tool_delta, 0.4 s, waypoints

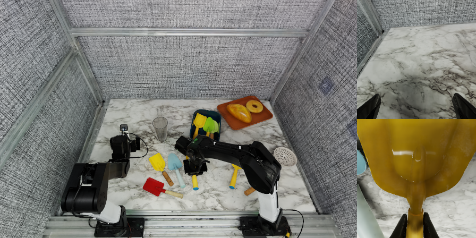R 80 849 344, -1 100 -8, 99 2 10, 20. L -264 788 516, -15 42 90, 99 11 11, 91. Camera 883, 1 78 63, 100 -1 0

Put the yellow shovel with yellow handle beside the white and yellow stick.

R507493509504507499513 L500500500
